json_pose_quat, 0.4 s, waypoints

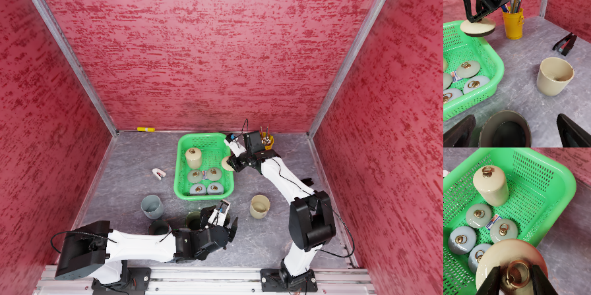R 429 -101 178, 47 48 -74, 68 -73 -5, 30. L 197 -69 150, 79 -44 -44, -49 -87 -1, 88. Camera -96 -51 923, 62 0 -78, 1 -100 1
{"right": {"position": [0.429, -0.101, 0.178], "rotation": [0.152, -0.871, -0.333, -0.327], "gripper": 0.030}, "left": {"position": [0.197, -0.069, 0.150], "rotation": [0.130, 0.820, -0.216, 0.513], "gripper": 0.088}}

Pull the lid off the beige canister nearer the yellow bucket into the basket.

{"right": {"position": [0.500, -0.057, 0.175], "rotation": [0.073, -0.905, -0.165, -0.385], "gripper": 0.018}, "left": {"position": [0.200, -0.036, 0.160], "rotation": [0.124, 0.829, -0.215, 0.502], "gripper": 0.089}}
